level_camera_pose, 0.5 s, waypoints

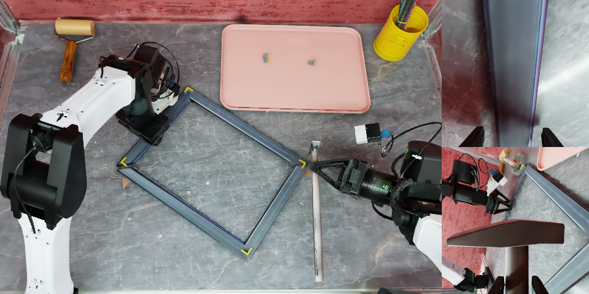R 206 706 263, -84 32 43, 42 89 15, 20. L -160 815 385, 0 100 -2, 81 -1 -59, 48. Camera 836, 1 92 40, 100 -1 0
R551677316416532543542589515020 L460704346500600498581499441048

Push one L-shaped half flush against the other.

R551676316416532543542589515000 L460703346501600499581499441023
